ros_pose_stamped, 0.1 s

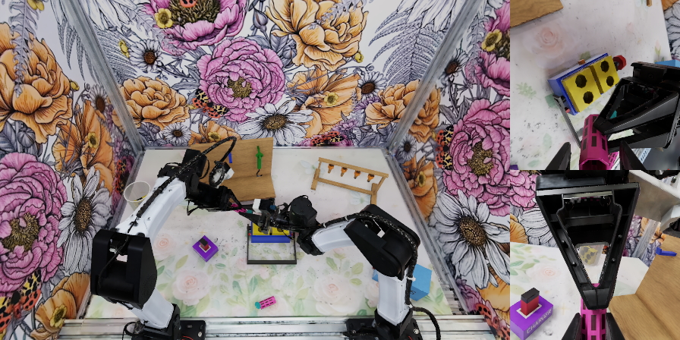R 308 94 166, 26 96 0, 93 -25 27, 19. L 313 125 183, 9 -70 -71, -37 -69 63, 38. Camera -134 67 880, 65 -1 -76, -1 -100 0
right_pose: {position: {x: 0.3084, y: 0.0940, z: 0.1663}, orientation: {x: -0.500, y: -0.502, z: -0.613, w: 0.349}}
right_gripper: {position: 0.0190}
left_pose: {position: {x: 0.3131, y: 0.1254, z: 0.1833}, orientation: {x: 0.911, y: -0.157, z: 0.114, w: 0.363}}
left_gripper: {position: 0.0379}

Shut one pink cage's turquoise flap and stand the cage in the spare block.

right_pose: {position: {x: 0.3084, y: 0.0940, z: 0.1664}, orientation: {x: -0.500, y: -0.501, z: -0.614, w: 0.350}}
right_gripper: {position: 0.0079}
left_pose: {position: {x: 0.3125, y: 0.1248, z: 0.1828}, orientation: {x: 0.910, y: -0.156, z: 0.114, w: 0.368}}
left_gripper: {position: 0.0283}
